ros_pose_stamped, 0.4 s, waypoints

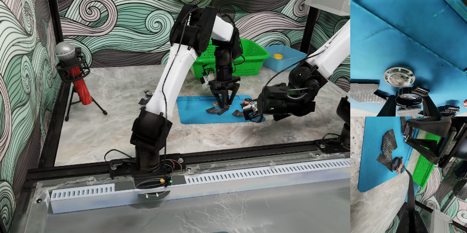R 169 -101 93, 93 0 -38, 36 29 89, 8. L 291 -10 22, -19 -9 -98, 47 -88 -1, 36. Camera -662 364 557, 84 -17 -51, -18 -98 2
right_pose: {position: {x: 0.1689, y: -0.1007, z: 0.0930}, orientation: {x: 0.495, y: 0.665, z: 0.333, w: 0.449}}
right_gripper: {position: 0.0085}
left_pose: {position: {x: 0.2909, y: -0.0101, z: 0.0225}, orientation: {x: 0.964, y: 0.242, z: -0.104, w: 0.019}}
left_gripper: {position: 0.0357}

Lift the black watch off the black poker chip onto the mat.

right_pose: {position: {x: 0.1696, y: -0.1031, z: 0.0944}, orientation: {x: 0.489, y: 0.663, z: 0.331, w: 0.461}}
right_gripper: {position: 0.0000}
left_pose: {position: {x: 0.2816, y: -0.0187, z: 0.0293}, orientation: {x: 0.928, y: 0.357, z: -0.100, w: 0.032}}
left_gripper: {position: 0.0305}
